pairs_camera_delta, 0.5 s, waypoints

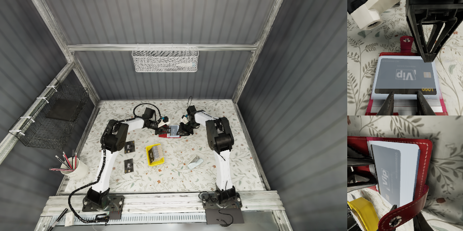R 40 131 1005, -57 54 62, 82 34 46, 19. L -37 105 1033, 87 33 38, -1 76 -65, 32. Camera 886, -1 -63 -78

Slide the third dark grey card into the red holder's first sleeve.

R: position x=+5 y=+0 z=-5 rotation rx=-0.8 ry=-9.6 rz=+9.6 grip=+7 | L: position x=+2 y=-9 z=-9 rotation rx=+0.6 ry=+0.2 rz=+0.6 grip=+1
